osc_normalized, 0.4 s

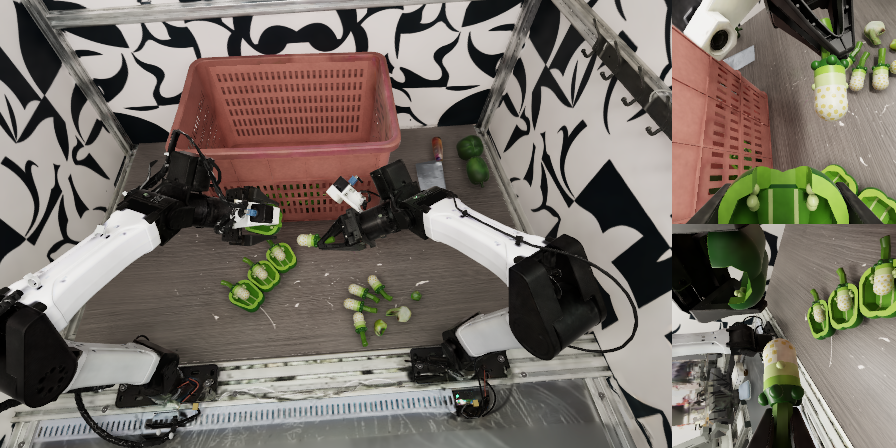R 206 -41 203, -9 90 -42, 33 -37 -87, 11. L 263 69 218, 22 -77 -60, -86 14 -50, 66. Camera -186 -45 841, 57 -3 -82, -7 -100 -2

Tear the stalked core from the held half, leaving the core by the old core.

[-0.009, -0.161, -0.114, -0.248, -0.163, -0.094, 1.00, 0.089, 0.043, 0.365, 0.018, 0.002, 0.127, -0.33]
